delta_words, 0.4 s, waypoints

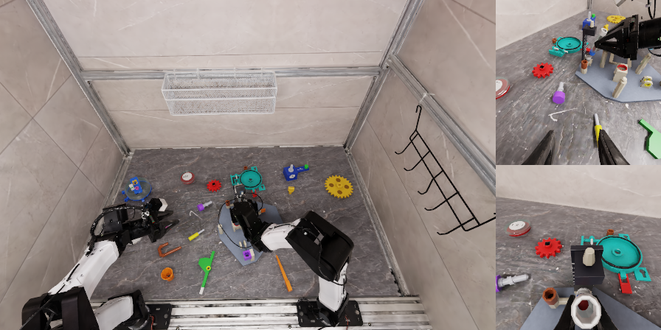R -41 803 484, -26 36 89, 96 0 28, 17. L -276 760 383, 72 43 54, 60 0 -80, 39. Camera 896, -1 77 64, 100 1 0

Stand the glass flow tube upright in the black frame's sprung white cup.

R right 1 up 5 away 6 tipaway 1 cw 1 close 13 L up 1 tipaway 0 open 1
